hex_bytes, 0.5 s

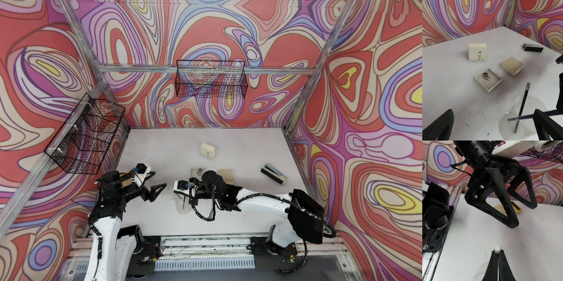R -130 693 306, -95 29 13, 6 -21 98, 4. L -218 692 358, 70 34 63, 70 -14 -70, 90. Camera 911, 2 76 65, 100 -2 0

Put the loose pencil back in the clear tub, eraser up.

65671985A8477737D1FCC8047FF7FF800800800002
